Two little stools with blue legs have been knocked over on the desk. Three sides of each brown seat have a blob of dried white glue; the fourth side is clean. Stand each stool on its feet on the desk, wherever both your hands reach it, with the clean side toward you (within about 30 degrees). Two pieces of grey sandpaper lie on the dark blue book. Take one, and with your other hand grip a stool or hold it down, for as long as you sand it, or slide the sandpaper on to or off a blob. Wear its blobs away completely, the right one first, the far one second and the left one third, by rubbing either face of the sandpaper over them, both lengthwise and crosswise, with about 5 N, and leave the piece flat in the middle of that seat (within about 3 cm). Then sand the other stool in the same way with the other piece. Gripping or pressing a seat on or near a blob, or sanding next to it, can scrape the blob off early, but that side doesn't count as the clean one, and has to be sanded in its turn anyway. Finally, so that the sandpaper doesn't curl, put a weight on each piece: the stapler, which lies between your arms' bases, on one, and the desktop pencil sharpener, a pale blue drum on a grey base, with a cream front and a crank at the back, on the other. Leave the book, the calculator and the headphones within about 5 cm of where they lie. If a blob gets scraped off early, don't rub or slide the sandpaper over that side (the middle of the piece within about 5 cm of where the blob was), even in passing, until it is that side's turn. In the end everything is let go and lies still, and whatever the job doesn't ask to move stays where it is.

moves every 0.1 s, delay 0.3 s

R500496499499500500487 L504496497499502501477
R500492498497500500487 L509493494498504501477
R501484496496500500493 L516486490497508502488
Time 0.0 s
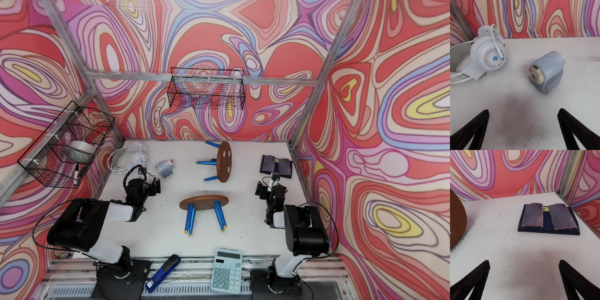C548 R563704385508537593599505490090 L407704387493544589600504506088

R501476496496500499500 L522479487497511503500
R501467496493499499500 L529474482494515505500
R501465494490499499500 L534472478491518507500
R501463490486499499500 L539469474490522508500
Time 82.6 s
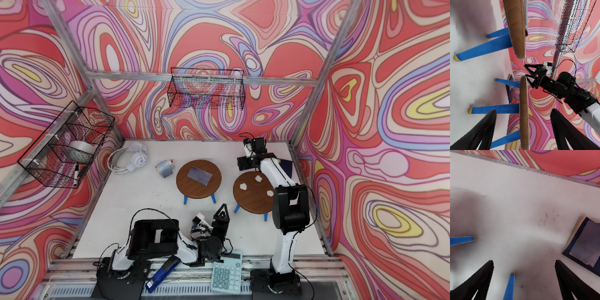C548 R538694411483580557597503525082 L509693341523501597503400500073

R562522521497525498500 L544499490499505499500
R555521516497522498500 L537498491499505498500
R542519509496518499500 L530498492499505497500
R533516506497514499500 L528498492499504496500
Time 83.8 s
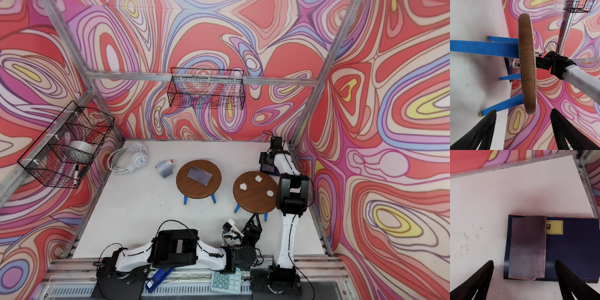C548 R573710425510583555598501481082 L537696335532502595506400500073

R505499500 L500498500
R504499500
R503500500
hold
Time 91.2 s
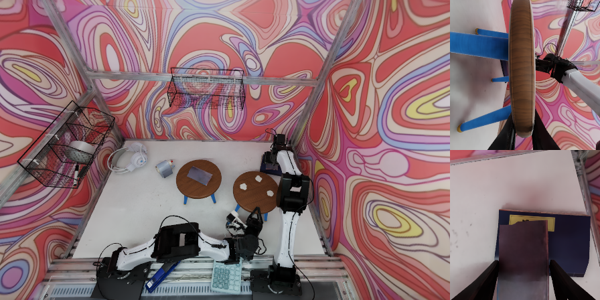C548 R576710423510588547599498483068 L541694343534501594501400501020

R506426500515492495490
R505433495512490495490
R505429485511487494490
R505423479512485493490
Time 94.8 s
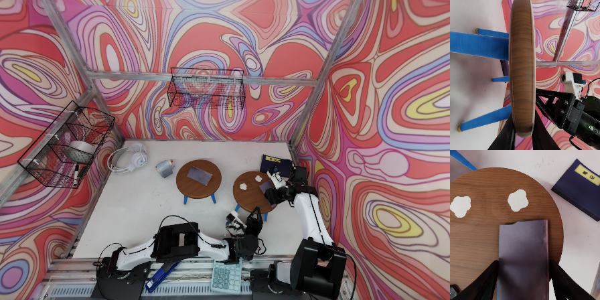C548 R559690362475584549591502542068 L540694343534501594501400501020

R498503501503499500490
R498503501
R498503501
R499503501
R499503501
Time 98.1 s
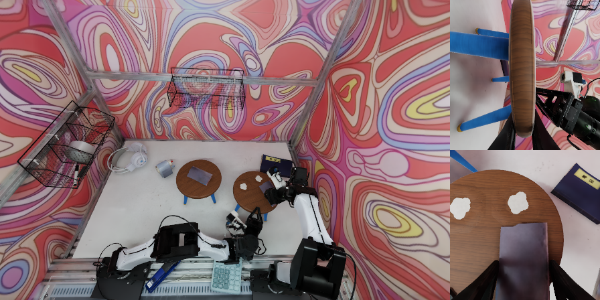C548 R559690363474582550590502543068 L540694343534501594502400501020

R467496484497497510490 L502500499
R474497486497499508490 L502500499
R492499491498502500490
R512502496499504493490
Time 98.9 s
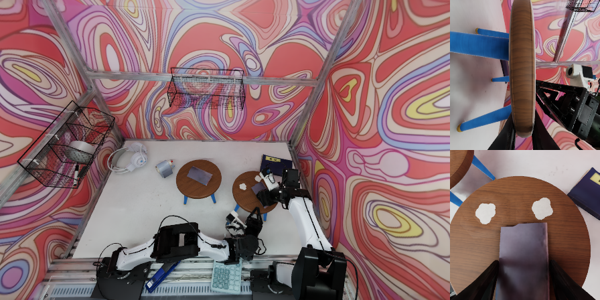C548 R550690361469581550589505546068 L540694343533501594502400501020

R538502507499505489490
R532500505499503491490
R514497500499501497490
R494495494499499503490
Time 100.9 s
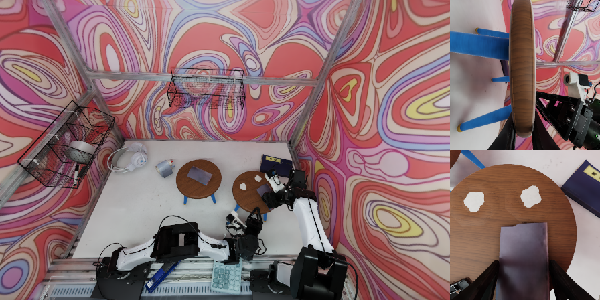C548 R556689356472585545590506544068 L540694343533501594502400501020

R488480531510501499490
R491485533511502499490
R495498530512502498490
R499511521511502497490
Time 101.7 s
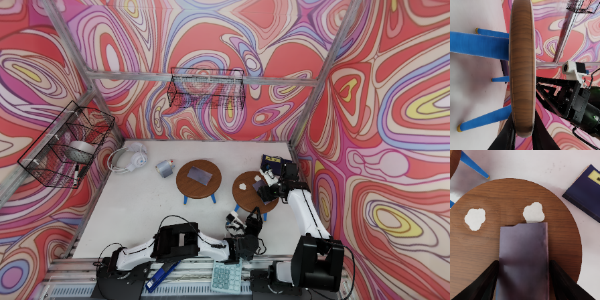C548 R552690365472583549589503545068 L540694343533501594501400501020

R533503507500504491490
R521504493498501494490
R505504477495499498490
R492505467494496501490
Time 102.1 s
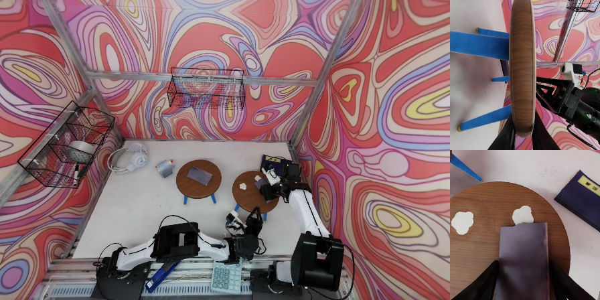C548 R556690368474582551590502543068 L540694343533501594501400501020

R497505463493497500490
R505506464493498498490
R508505467494499498490
R509506468494500498490
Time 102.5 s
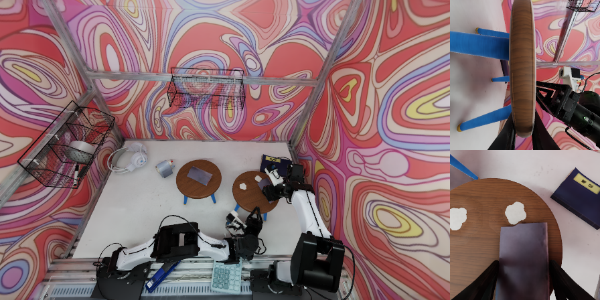C548 R558690364474582550590502544068 L540694343533501594501400501020

R505491479495501500490
R502476491497500501490
R494471508499500501490
R487470523502500500490
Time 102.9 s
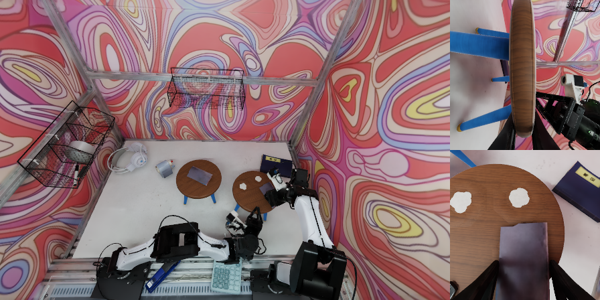C548 R560690359474583549590502544068 L540694343533501594502400501020

R483469538508501499490
R485470536510501498490
R486473540511502498490
R485474546512503498490
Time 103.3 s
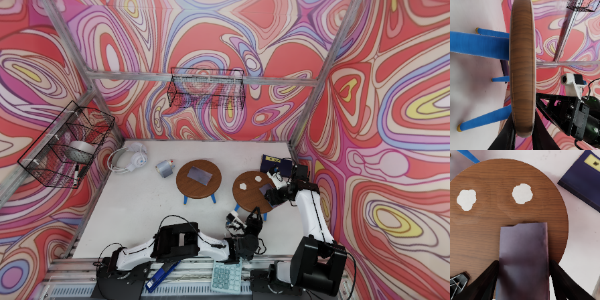C548 R557689361471587541589509545068 L540694343533501594502400501020

R481476551512502498490
R485478542512503498490
R489485535511503498490
R492491530511503499490
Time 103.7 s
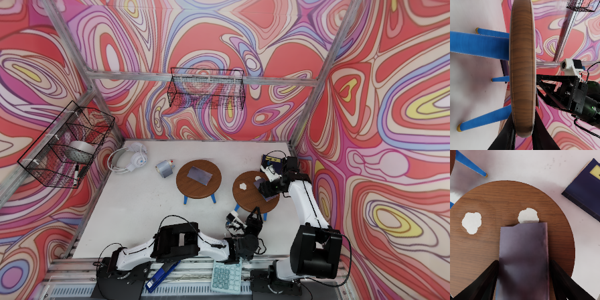C548 R551688370471587540589508545068 L540694343533501594502400501020

R492495529510503499490
R493495525508502499490
R496499515506502499490
R499502508504502499490
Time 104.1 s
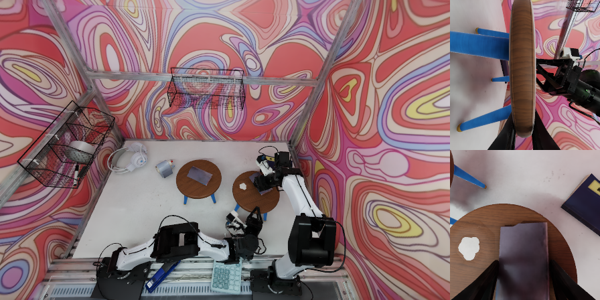C548 R548689378472585545589506545068 L540694343533501594501400501020

R499505505503502499490
R500508503502502499490
R500509499
R500511497
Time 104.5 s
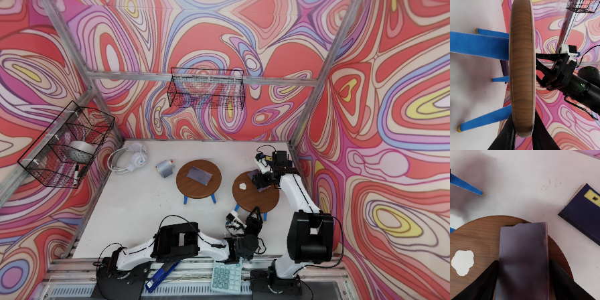C548 R547690381473583548589504544068 L540694343533501594501400501020

R500512494
R500512493497501499490
R500511493497501499490
R500509493496501499490
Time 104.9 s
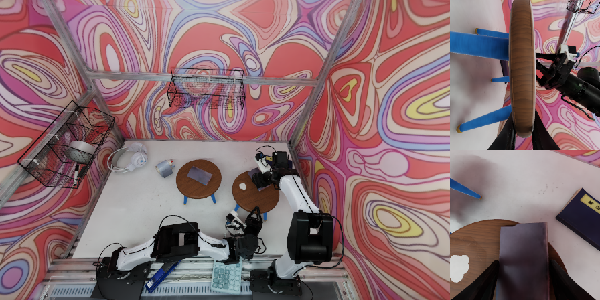C548 R547690382473582551590502544068 L540694344533501594501400501020

R500508493496501499490
R500500500500500500490
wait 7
R484500495496499504490
R469500491492498507490
R467499491491498507490
R467499488492498507490
R473502485493499506490
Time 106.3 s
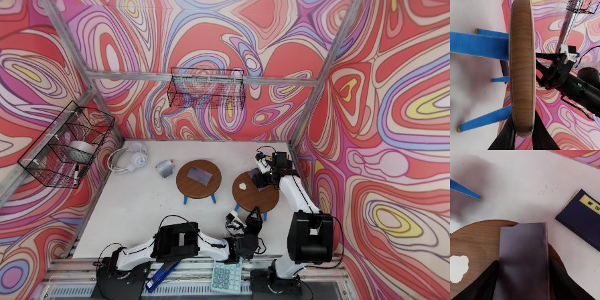C548 R545690383473582550590503544068 L540693344533501594501400501020

R498503491496502498490
R517504496498505491490
R521504497498505489490
R533504502499506486490
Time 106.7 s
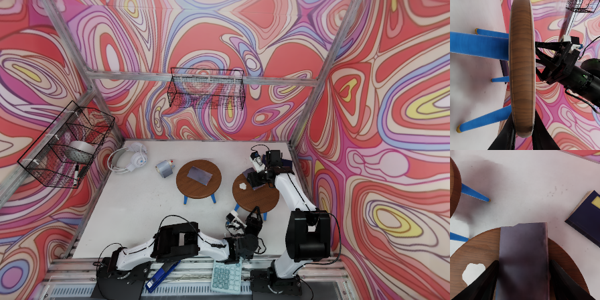C548 R541690382470582548589506545068 L540693344533501594501400501020

R543504506499506484490
R544503507499506487490
R542505506499506489490
R517503496497502496490
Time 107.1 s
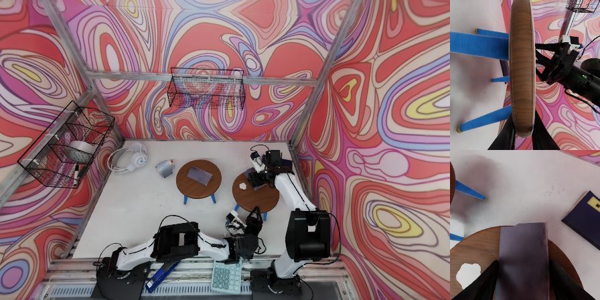C548 R543690383475583549589501545068 L540693344533501594502400501020

R493500490496498504490
R487500488495498505490
R476499484495497508490
R467497480495497510490
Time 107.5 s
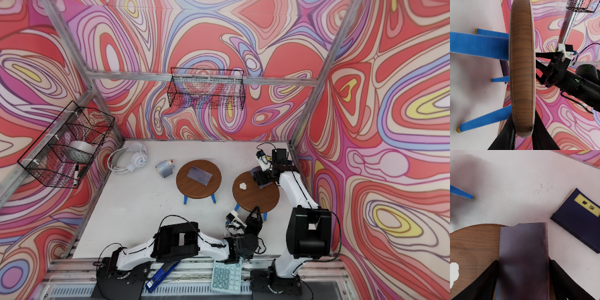C548 R549690385477584550591500542068 L540693344533501594501400501020

R465498479496496509490
R464498477496496508490
R486502473494499502490
R507507469493502497490
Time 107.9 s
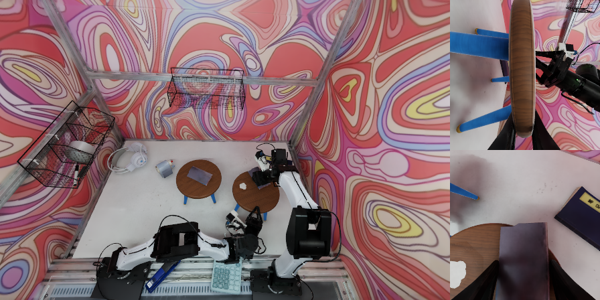C548 R545690383473583549590504543068 L540693344533501594501400501020

R525511466492504492490
R527510468491504491490
R525511465491504494490
R523511461491503496490
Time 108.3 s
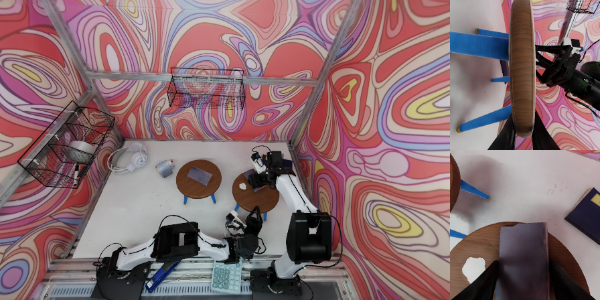C548 R542690379471583548589504546068 L540693344533501594501400501020

R516494470494503497490
R509477482496503498490
R497473503499502498490
R491472520502501499490
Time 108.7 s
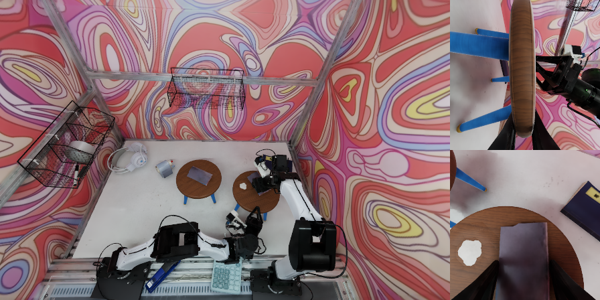C548 R548690373474584547590503544068 L540693343534501594502400501020

R486472538508502500490
R487473535511501500490
R485478538511501500490
R484483543511502500490
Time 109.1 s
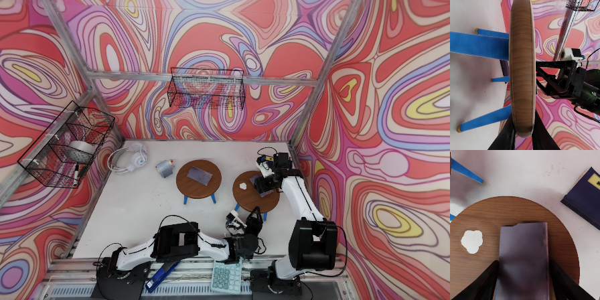C548 R547689375475588541590505543068 L540693343534501594502400501020

R486483540511502500490
R492496525511502499490
R499509510509502498490
R515510507507503493490
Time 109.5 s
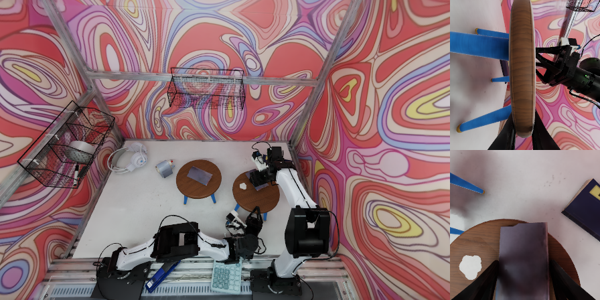C548 R543690384475587543590504543068 L540694344533501594501400501020

R531508506503505488490
R528507503499505489490
R529506503499504490490
R532506503499504490490
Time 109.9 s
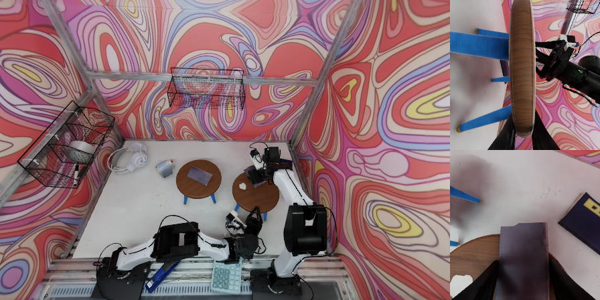C548 R543690387476584549590500543068 L540694344533501594500400501020

R524508488496502493490
R513510472493500496490
R503512460491498499490
R509511455491499498490
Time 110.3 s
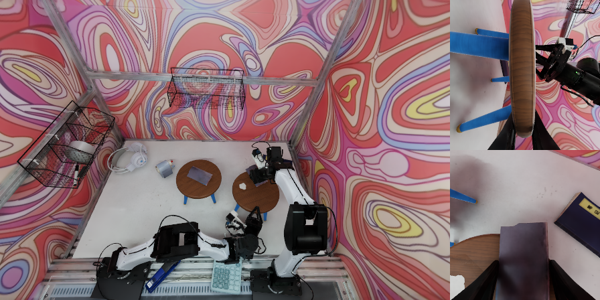C548 R546690388477584550591500542068 L540694344533501594500400501020

R514511453491499497490
R517508454491500496490
R517508454491500496490
R512493469494500498490
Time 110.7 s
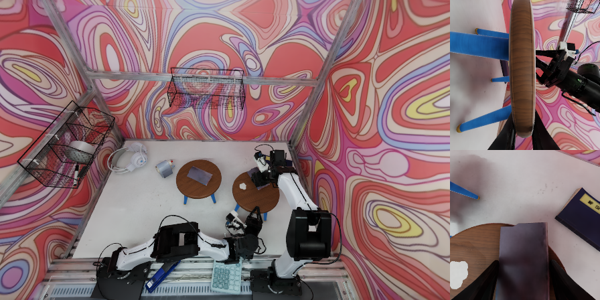C548 R548690382475583550590501543068 L540694343533501594501400501020

R506477485498500501490
R489472494500500501490
R473469498503500500490
R462467504506500500490
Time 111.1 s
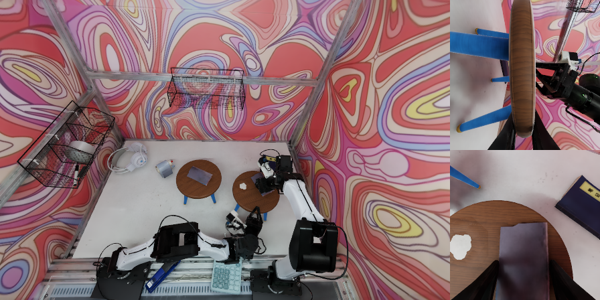C548 R551690373476586546591503542068 L540693343534501594501400501020

R469470507508500500490
R471472506509502501490
R470474506510504501490
R464475504510504501490
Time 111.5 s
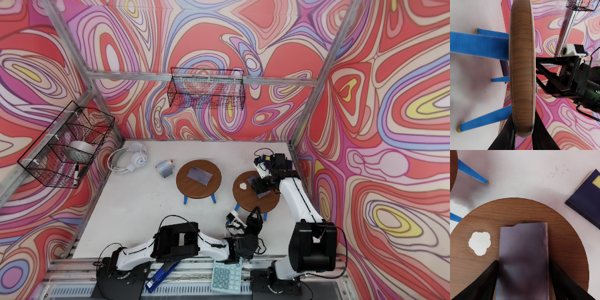C548 R542689371474588541589505546068 L540693343534501594502400501020

R468475504510502501490
R476482506511504502490
R482488507511504502490
R482492506510504502490
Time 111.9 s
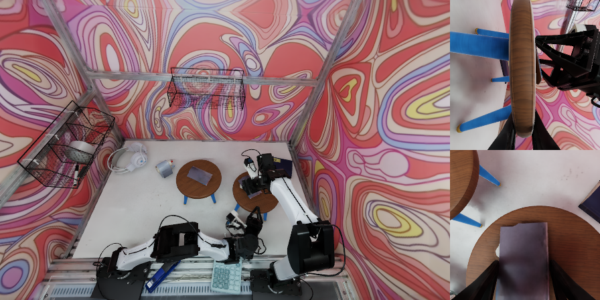C548 R531689370475588540589504546068 L540693343534501594502400501020

R483492505509502502490
R487495504507501503490
R492497503506500503490
R496500502505500502490
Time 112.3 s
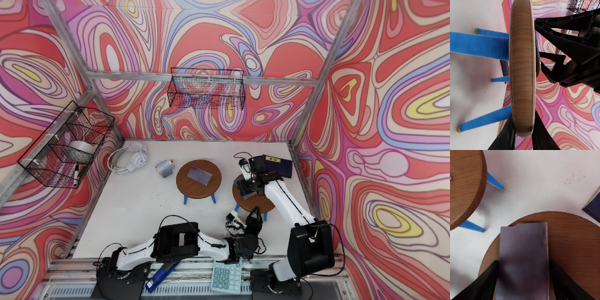C548 R528690371478587545591501542068 L540694343533501594500400501020

R497502500504500501490
R498505500
R500508499
R500509498
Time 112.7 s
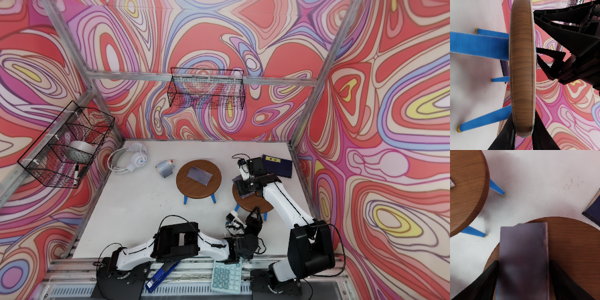C548 R527690372477584548591501542068 L540694343533501594500400501020

R501508497
R502508496
R502507496
R502506496
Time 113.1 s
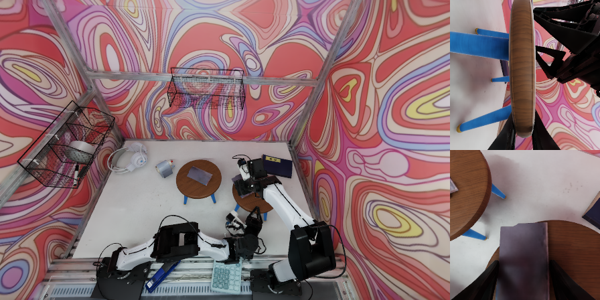C548 R526690373475582551590501543068 L540694343533501594500400501020

R500500500500500500490
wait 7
R491504489494498503490
R484508479488497505490
R475503482490496506490
R467499486492496508490
R483499492496498502490
R504500498499501495490
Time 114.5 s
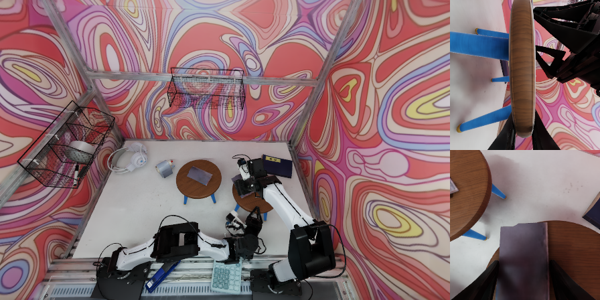C548 R526690373475583550591502542068 L540694343533501594501400501020

R519500502501504492490
R531500508502504489490
R542499512502505487490
R546499514502507487490
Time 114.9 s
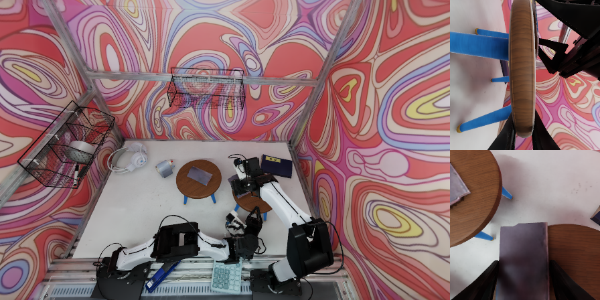C548 R522690372473584548589504545068 L540694344533501594501400501020

R543500512501506489490
R537500508501504490490
R513500499499500497490
R491499490496497505490
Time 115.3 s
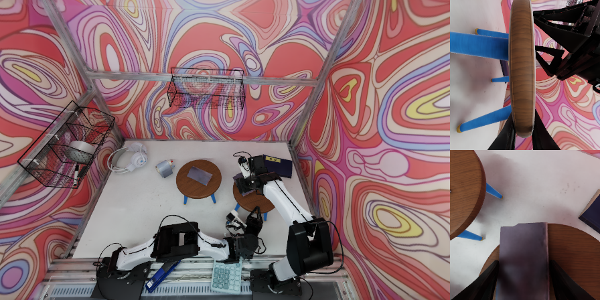C548 R530690376478584550591499542068 L540693344534501594501400501020

R481499486495495507490
R471499481495495509490
R461498476495495511490
R463497478496495509490
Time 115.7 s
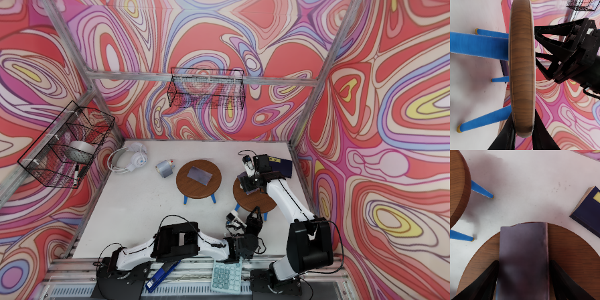C548 R533690376478584549591500541068 L540693344534501594501400501020

R467496477496496508490
R472497478496498507490
R490501474495500502490
R510504471495501497490
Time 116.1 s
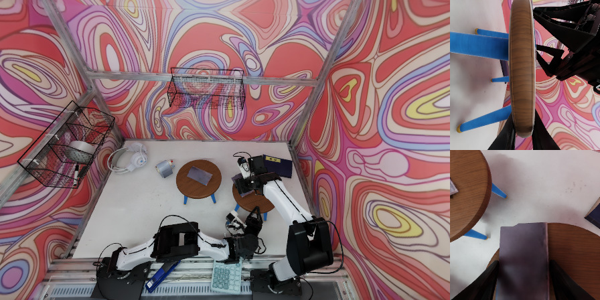C548 R524690373472584547590505544068 L540694343533501594501400501020

R530508470495504492490
R531509474495504491490
R531508469494503492490
R531509463493503493490
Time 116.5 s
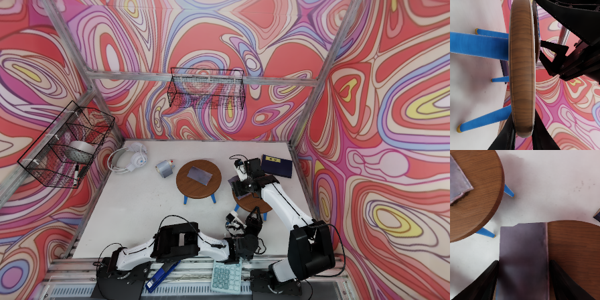C548 R523690369471584547589505546068 L540694343533501594501400501020

R524492472496503495490
R514475484498503497490
R499472505501502499490
R490472522504501500490
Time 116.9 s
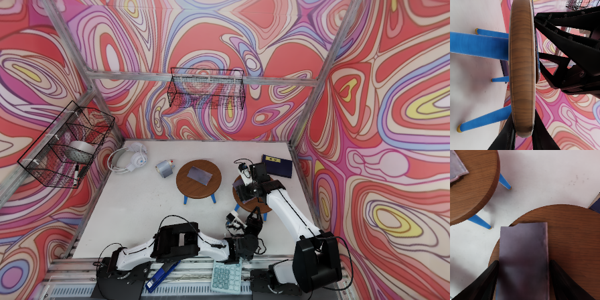C548 R529689363475585546589502545068 L540693343534501594502400501020

R483471539509501502490
R484472536511501503490
R481477539512501503490
R479482543512501503490
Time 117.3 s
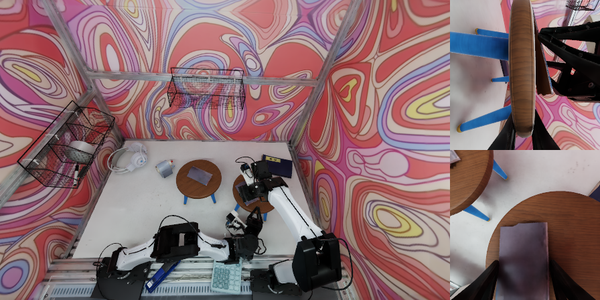C548 R530688364478589540590503543068 L540693343534501594502400500020

R481482538512501503490
R488496525511501502490
R495507510510502501490
R512507510509503496490
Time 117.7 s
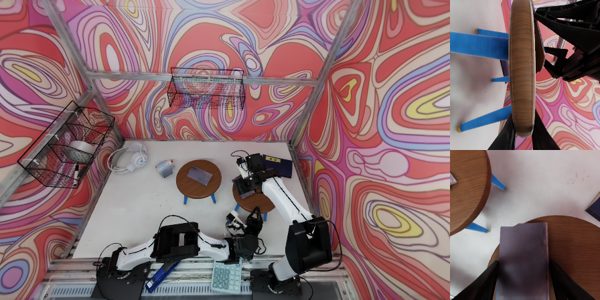C548 R525689374477588542590502544068 L540694343533501594501400501020

R528505508505505491490
R531505508502505489490
R533504508502504489490
R535504508502503490490
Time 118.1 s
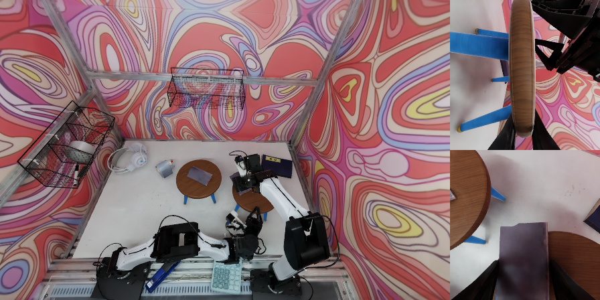C548 R524690376476584548590501543068 L540694343533501594501400501020

R525505492498501492490
R516508476494500495490
R505511460491497497490
R504510462491497498490
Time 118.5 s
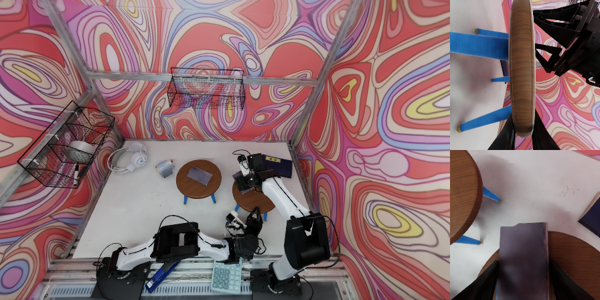C548 R529690378477584549591500542068 L540694343533501594501400501020

R510509460492498497490
R516508461493500496490
R519508457493500495490
R520508457493500495490
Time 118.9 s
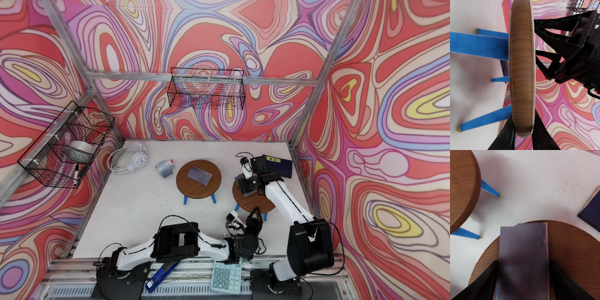C548 R530690372477584549590501543068 L540694343533501594501400501020

R513494472496499498490
R507480486499499501490
R510473501501499501490
R514468511504500500490
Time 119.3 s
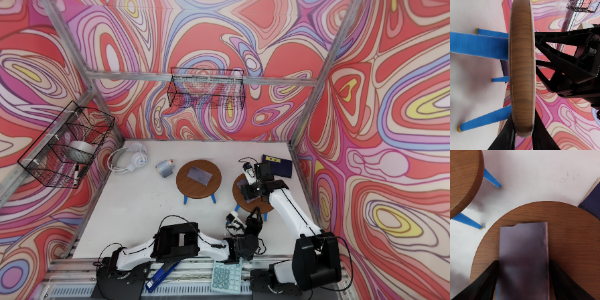C548 R533690365477585547591501542068 L540694343534501594501400501020

R519472514506499500490
R519475516508499501490
R515483514509498501490
R509489513510497501490
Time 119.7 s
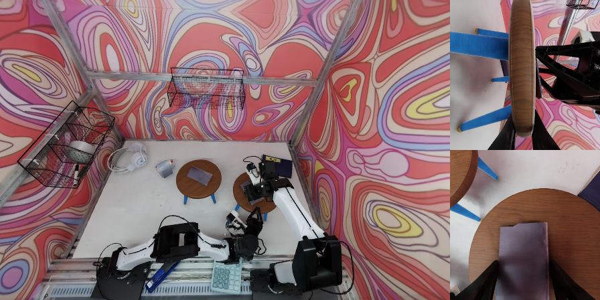C548 R538689364478588542591503541068 L541693343534501594503400500020

R504493513510497501490
R501497512509498501490
R500499510508499501490
R499500508507499500490
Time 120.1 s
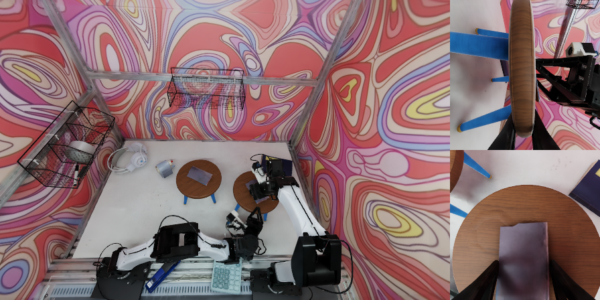C548 R543689366477587544591503542068 L540694343534501594502400501020

R500502506506500500490
R500503503504500500490
R499504501
R499503499
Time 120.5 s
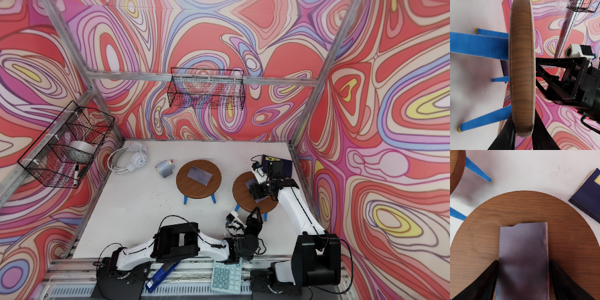C548 R543690367476585547590502543068 L540694343534501594501400501020

R500503499
R500502499
R500501499
R500501498
